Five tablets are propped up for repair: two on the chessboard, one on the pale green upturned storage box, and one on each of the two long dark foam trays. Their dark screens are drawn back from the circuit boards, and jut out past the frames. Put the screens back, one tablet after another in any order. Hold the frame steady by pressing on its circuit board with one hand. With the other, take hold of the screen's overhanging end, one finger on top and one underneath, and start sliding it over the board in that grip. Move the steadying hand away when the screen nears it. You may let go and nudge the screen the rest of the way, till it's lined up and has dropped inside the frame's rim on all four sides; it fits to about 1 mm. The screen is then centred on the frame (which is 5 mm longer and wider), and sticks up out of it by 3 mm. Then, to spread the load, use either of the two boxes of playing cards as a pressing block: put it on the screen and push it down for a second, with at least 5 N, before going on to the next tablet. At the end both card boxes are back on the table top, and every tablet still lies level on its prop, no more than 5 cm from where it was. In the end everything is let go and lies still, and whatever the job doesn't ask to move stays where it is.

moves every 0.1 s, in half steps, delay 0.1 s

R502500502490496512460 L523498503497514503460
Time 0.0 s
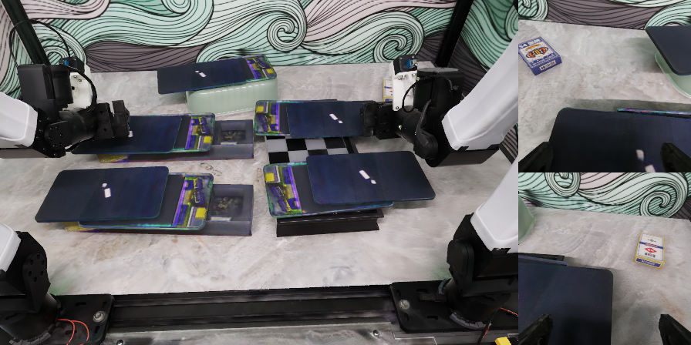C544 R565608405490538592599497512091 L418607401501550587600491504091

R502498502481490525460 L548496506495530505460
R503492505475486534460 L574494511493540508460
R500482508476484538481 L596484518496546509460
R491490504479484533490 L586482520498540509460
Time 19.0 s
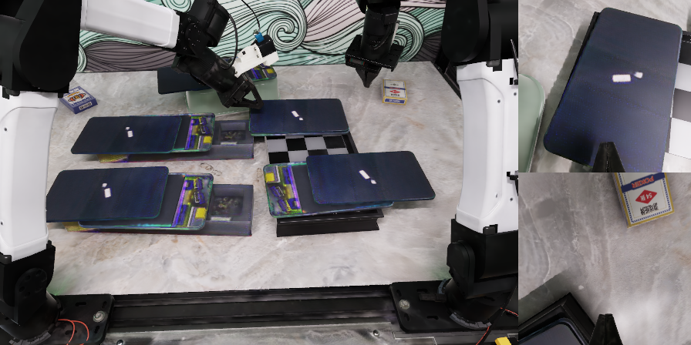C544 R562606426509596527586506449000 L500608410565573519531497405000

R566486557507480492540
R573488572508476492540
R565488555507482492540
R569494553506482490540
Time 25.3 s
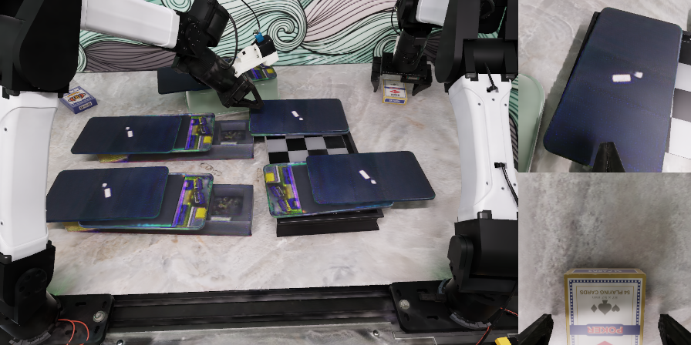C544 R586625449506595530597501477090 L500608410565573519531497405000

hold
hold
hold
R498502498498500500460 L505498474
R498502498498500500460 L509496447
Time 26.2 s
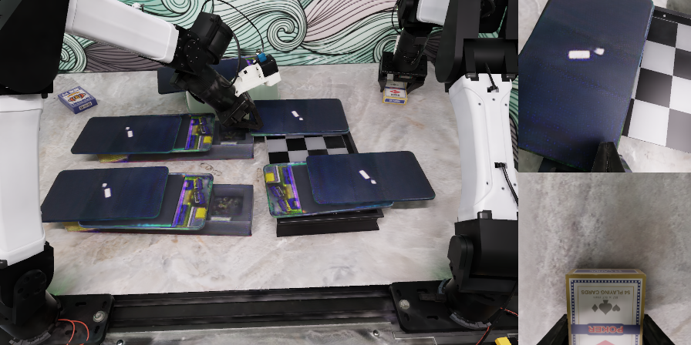C544 R586625449505595530597502477057 L500611395563577513529493405000

L521462436511498494500
R498506502 L519470437509496494500
R500488500 L520472434509496494500
R500466500 L523468436511496494500
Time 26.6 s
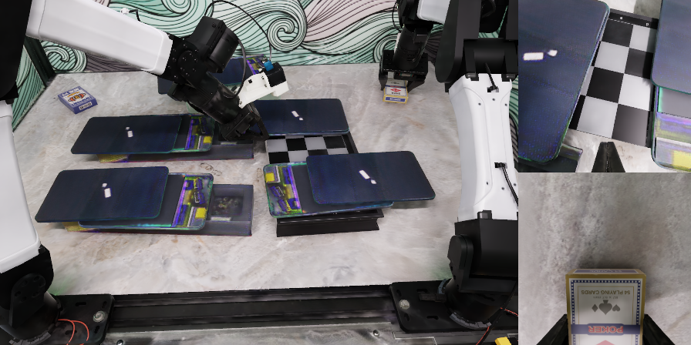C544 R586624449505595530597502477057 L503609382563576513528494404000

R500452502 L522468440511496494500
R486454493498496498490 L521472438509496494500
R473468477494492499490 L521476436508494492500
R468482466490490500490 L519480438507494492500
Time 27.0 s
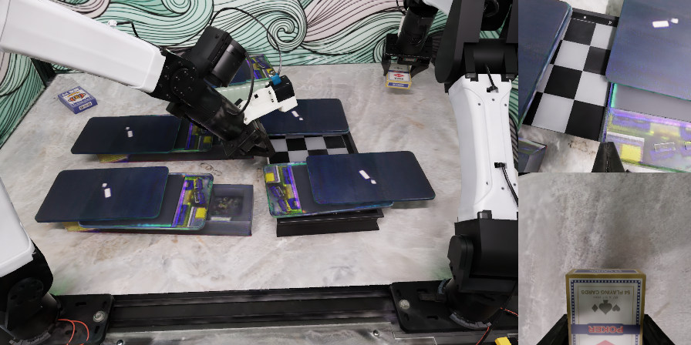C544 R586615450506594533597502477057 L505608369563576514527495404000

R448468460494488499490 L519484447507494492500
R433446457500488500490 L519484463508494492500
R423426457506486499490 L518488468508494492500
R421420466510488500490 L515486482508494492500
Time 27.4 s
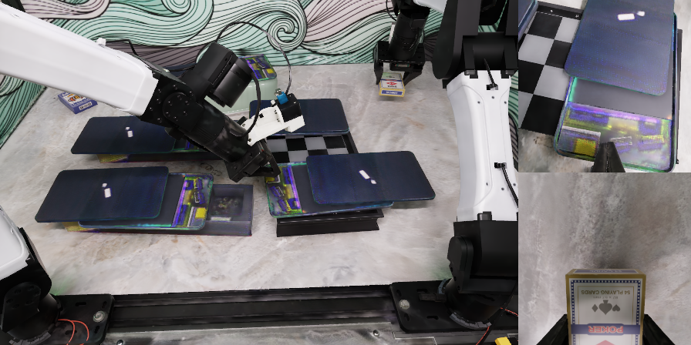C544 R579615443504597525598501482057 L507609358563577513526495404000

R421432468512488499490 L512480499508494492500
R425448467510490500490 L511476512508494492500
R426462461506492501490 L509476514508496492500
R424462463508492500490 L511476512507498492500
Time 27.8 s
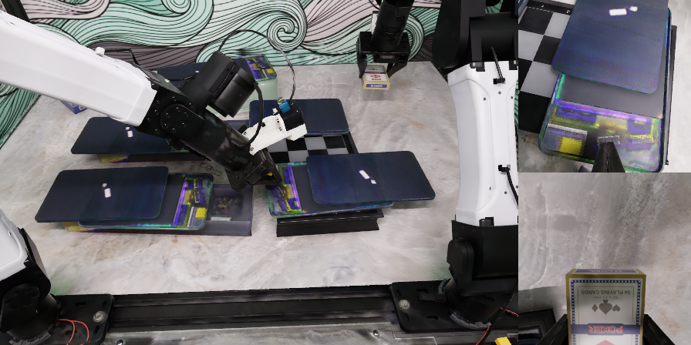C544 R565607437501596527599502490057 L507610355563577515528496404000

R425462465508492500490 L510476510507498492500
R424462463510492500490 L510478508507498492500
R427466465510494498490 L508482507505498493500
R428470462510494498490 L505490505
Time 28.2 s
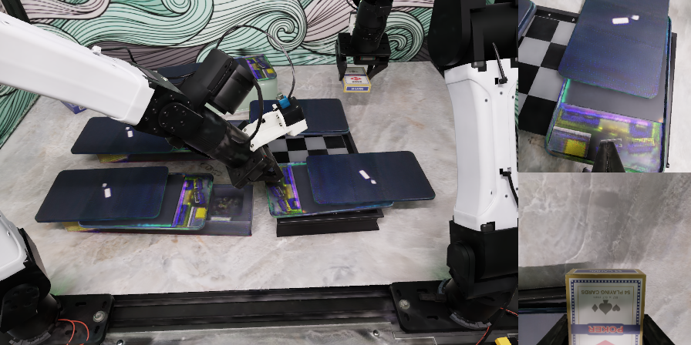C544 R552605430498596526600503496057 L508608356564575517529497404000

R428474462510494498490
R430478462510494498490
R430480462510494498490
R431486464510496498490
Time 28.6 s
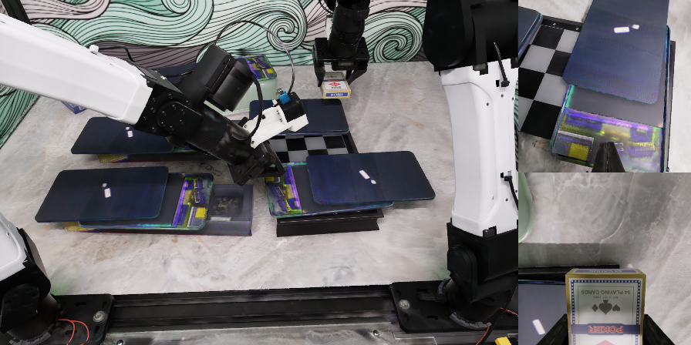C544 R539604422497597526600503503057 L509606357566573518529498404000

R431492464510496498490 L500504498
R431496464510496498490
R436508467510494500490 L500504498
R440516470510492500490
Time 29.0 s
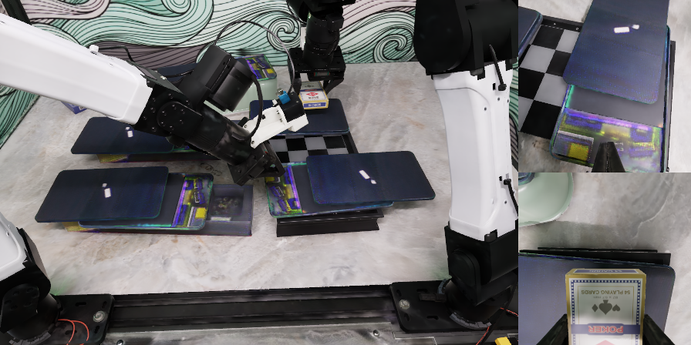C544 R526605415496597526600502508057 L509606357566573518529498404000

R466524485510496500490
R485526499512500499490
R502522508510502500490
R508518508508504498490
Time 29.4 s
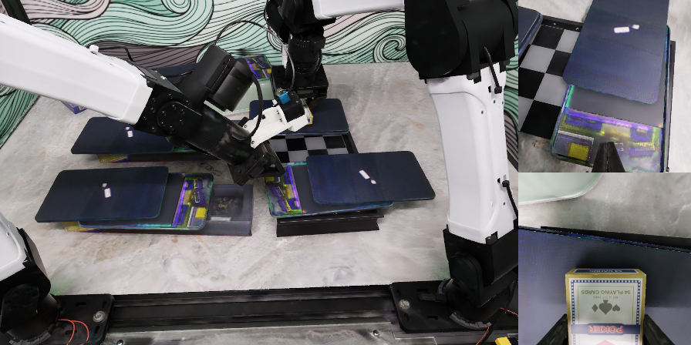C544 R518611410494597525599502513057 L509606357566573518529498404000

R512526499501502496490
R517538486494502493490
R522550477488502490490
R524562470483502489490
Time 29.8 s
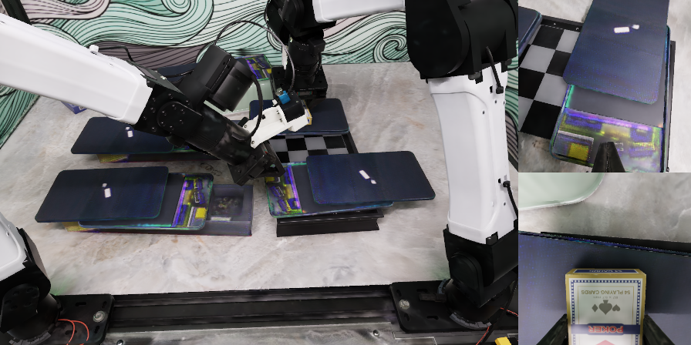C544 R518612411494596527599503513057 L509606357566573518529498404000

R526562468481502488490
R526562468481502488490
R526562468481502488490
R524562468483502487490
R526562468481502488490
R524560468481502490490
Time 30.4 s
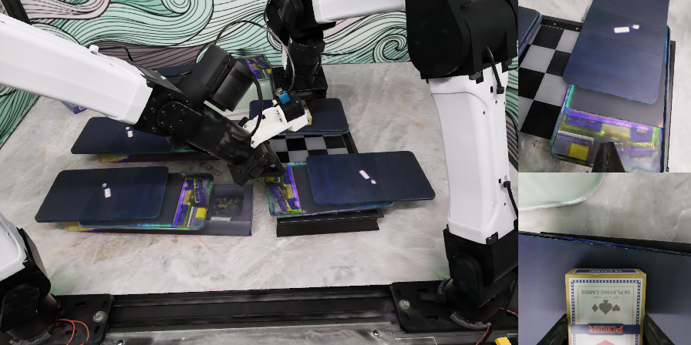C544 R518612411494596528599502513057 L509606357566573518529498404000

R524558470481502490490
R524560470481502490490
R524560468481502490490
R524560468481502490490
R524560468481502490490
R524558468481502490490
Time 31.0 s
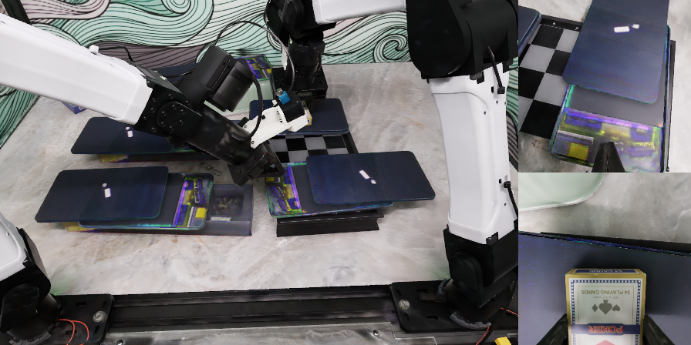C544 R518612411494596529599502513057 L508606357565573518529498404000

R524558468479502490490
R521550475484502491490
R520542479486502493490
R517536484488502492490
R517532486490502494490
R516528488492502493490
R514524491495502495490
R513518495495502497490
R514516497
R514516497
R513516495
R511516495
R513516495
R513516495
R511516495
R511516495
R511516495
R513516495
R511516495
R511516495
R511516495
R511514495
R507504496
R505490497
R503486497
R504482499
R504476499500502498534
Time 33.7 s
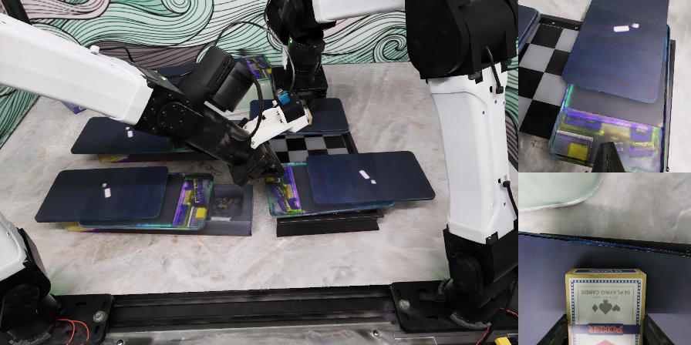C544 R518612411495596528599502512057 L508607357565574518529498404000

R503472497502500498534
R498452500504500499523
R488428509509498502500
R483404514511498504500
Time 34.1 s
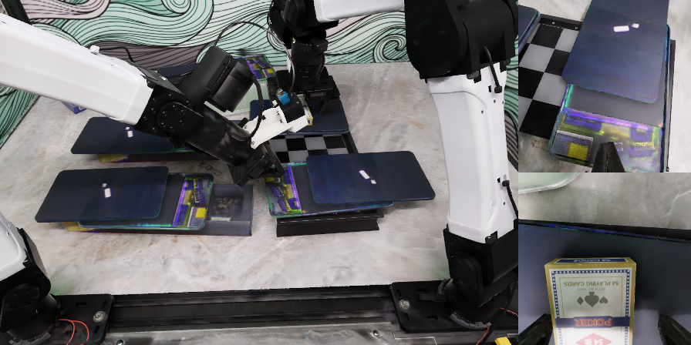C544 R521612409498597522599500511090 L508607357565574518529498404000

R483392514513498503500
R506410490508498519500
R532432468505500532500
R553444450503500540500
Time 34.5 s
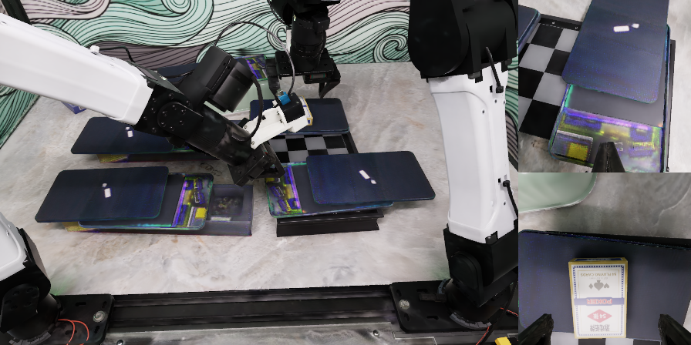C544 R522604409496597522599502510090 L508607357565574518529498404000

R548430457512498546500
R528426469521494549500
R520434469521490549460
R522444469520490547460
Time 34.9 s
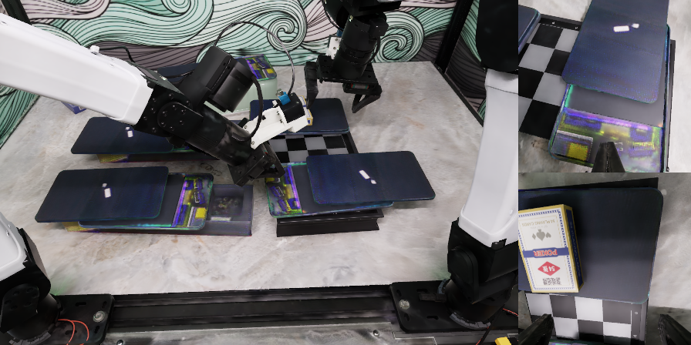C544 R536603398481597517598519502081 L508607357565574518529498404000

R526448470520490545461
R528448469520488545482
R528448469522488546490
R528452469522488544500
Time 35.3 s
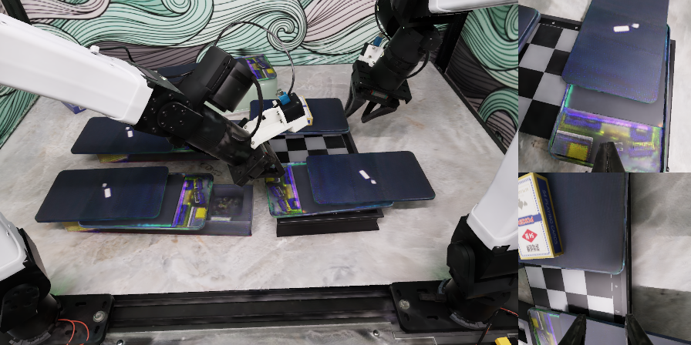C544 R547603390464592516593537497033 L508607357565574518529498404000

R529456465521486542500
R531458465523486542500
R530462461521486540500
R533468456519486541500
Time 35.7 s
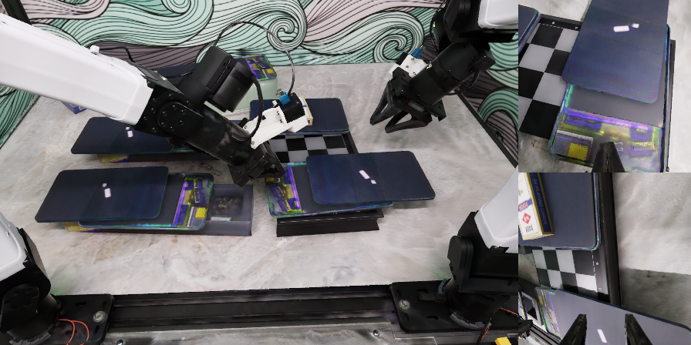C544 R557603382448583519584554494033 L508607357565574518529498404000

R533470454521484540500
R533474454521484538500
R528486451517484539500
R523494456516484537500
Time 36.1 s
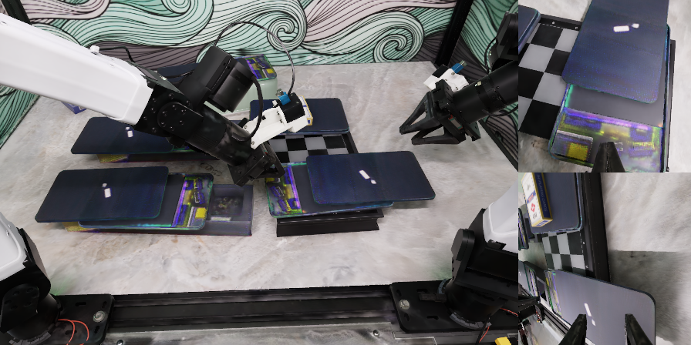C544 R568604375434572522573568493033 L508607357565574518529498404000

R518494459515484533500
R512488469518486527500
R500478482518488519500
R497480488516490519500
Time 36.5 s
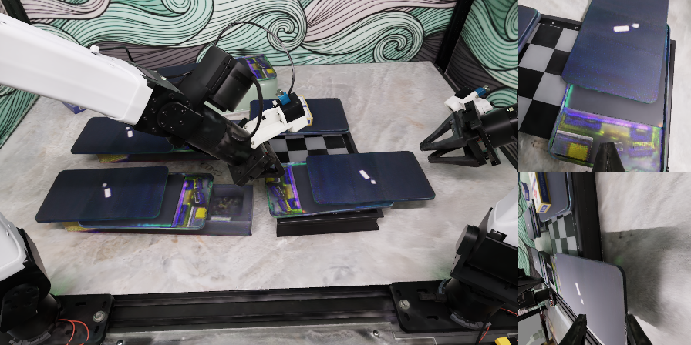C544 R574608368424561520561579494033 L508607357565574518529498404000

R496484491514492519500
R499488494512494520500
R499486496512494516500
R498482498513494514500
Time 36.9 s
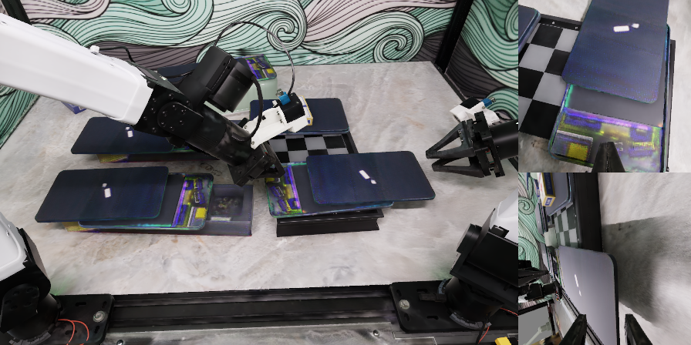C544 R575610366418554520555584496033 L508607357565574518529498404000

R498482500511496514500
R500482502511498514500
R501480504511498512500
R500476508512498510500
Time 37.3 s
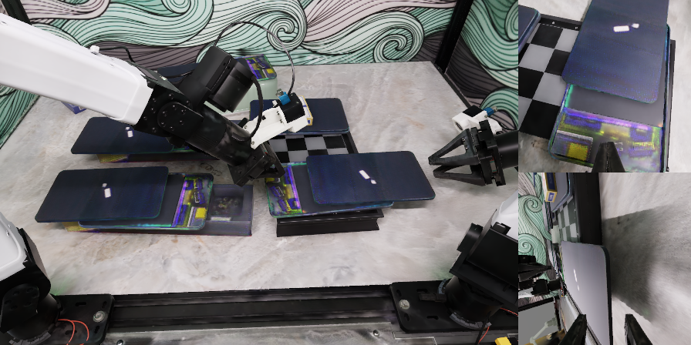C544 R576612364415549519549587496033 L508607357565574518529498404000

R496472511511498506500
R497470513511498504500
R497470513511498502500
R497472515511500502500
